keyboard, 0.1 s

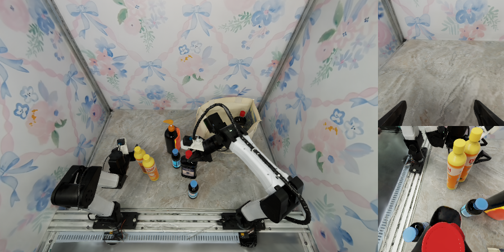R 8 619 329, -74 66 -12, -13 4 99, 25. L -349 795 489, -10 29 95, 100 2 9, 92. Camera 889, 1 78 63, 100 -1 0

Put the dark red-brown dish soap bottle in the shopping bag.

R> d8 r12 w3 e4 l1 x25
